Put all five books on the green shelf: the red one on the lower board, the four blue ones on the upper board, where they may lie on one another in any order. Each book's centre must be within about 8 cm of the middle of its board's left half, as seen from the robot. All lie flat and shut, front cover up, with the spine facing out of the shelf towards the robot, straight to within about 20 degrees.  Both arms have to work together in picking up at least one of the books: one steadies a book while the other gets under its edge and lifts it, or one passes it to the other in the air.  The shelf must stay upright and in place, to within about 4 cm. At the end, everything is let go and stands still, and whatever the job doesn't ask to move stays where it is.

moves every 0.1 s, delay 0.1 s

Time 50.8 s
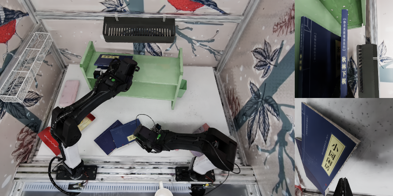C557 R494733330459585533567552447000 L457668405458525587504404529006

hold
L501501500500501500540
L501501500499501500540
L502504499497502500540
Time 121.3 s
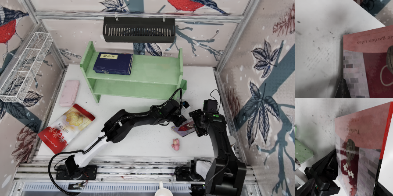C557 R570719351488590541536543417082 L562745366582557506536458417000

R513501497495498500500 L492537475493504509500
R512503498496495496500 L493532478494504508500
R513505500496492494500 L494527481495503507500
R513509500496490492500 L495520487496503505500
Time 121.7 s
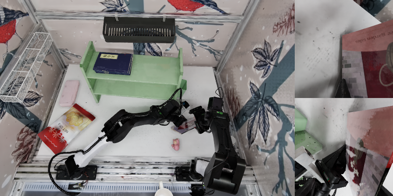C557 R568717354475587543540550423082 L562745366582557506536458417000

R514513499495490490500 L496512492498502503500
R515515494493493490500 L497509495498502502500
R517515492492497490500 L497506497499501501500
R519513491492502490500 L497506497
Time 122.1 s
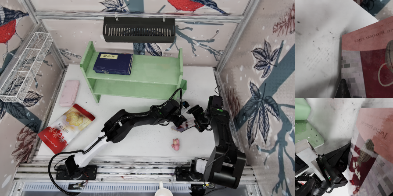C557 R566717356469586541550551430082 L562745366582557506535458417000

R520512491492504490500 L497506497
R521511491492506490500 L497506497
R521511491491507490500 L497506497
R521511491491507490500 L497506497
